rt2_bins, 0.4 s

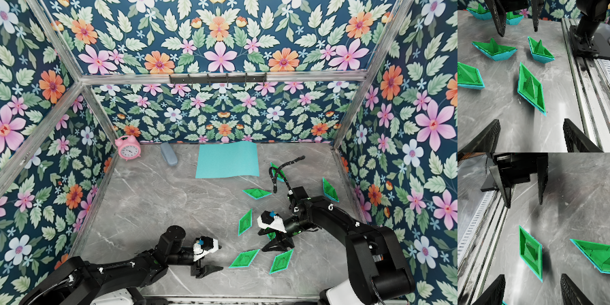R 195 -111 118, -23 81 -54, 96 12 -24, 56. L 147 41 88, 8 -91 -42, -99 -12 7, 68. Camera -85 -24 910, 65 4 -76, 2 -100 -3

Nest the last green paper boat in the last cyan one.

0 132 120 128 128 128 123 98 127 144 130 129 129 128 67
